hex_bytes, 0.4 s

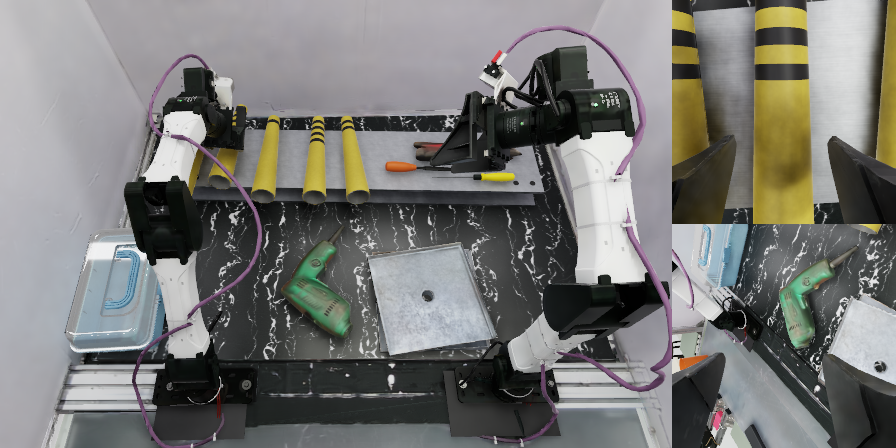R 185 573 468, -78 55 30, 63 69 36, 72. L -277 818 721, 5 81 58, 100 0 -9, 69. Camera 940, -1 86 51, 100 1 0

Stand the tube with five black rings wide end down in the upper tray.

80080080080080080031E7D67FF8957FE7FE800425
